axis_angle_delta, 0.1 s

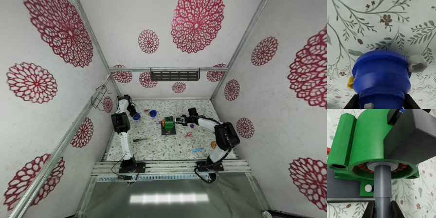R 357 -73 106, 24 77 -59, 91 4 42, 18. L 477 348 75, 12 -23 -97, 89 45 0, 52. Camera -137 65 878, 65 -1 -76, -2 -100 0

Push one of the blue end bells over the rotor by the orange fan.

right position: 0.0 0.0 0.0; rotation: 0.70 0.68 0.23 0.1; gripper: 0.0
left position: -5.3 -2.2 1.8; rotation: 0.04 -0.02 -1.00 14.7; gripper: 1.1
